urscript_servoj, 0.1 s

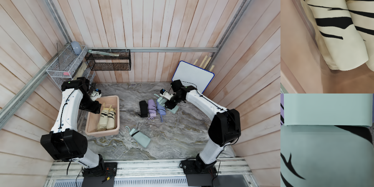R joints 17 105 87 -54 -8 -30, 390 -164 124, 25 23 -94, 73 -68 3, 48. L joints 10 95 99 -91 0 28, 294 354 215, 6 1 -100, -31 -95 -3, 65. Camera -49 62 800, 63 -1 -77, -2 -100 0
servoj([0.2915, 1.8329, 1.5172, -0.9388, -0.1343, -0.5189]) # right
rq_move(112) # right
servoj([0.1784, 1.6507, 1.7338, -1.5824, 0.0069, 0.4827]) # left
rq_move(59) # left

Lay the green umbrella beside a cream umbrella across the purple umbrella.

servoj([0.3503, 2.1275, 1.9298, -1.1407, -0.2754, -0.8820]) # right
rq_move(244) # right
rq_move(61) # left
